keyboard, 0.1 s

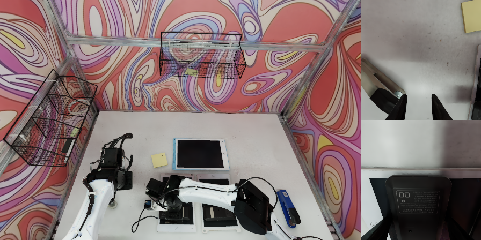R 1 876 262, 2 100 0, 3 0 100, 75. L -211 779 347, -3 93 36, 100 1 8, 31. Camera 894, 2 75 66, 100 -3 0

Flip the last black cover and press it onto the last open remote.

R> r7 j1 L> d17 f4 w19 i4 e2 x13
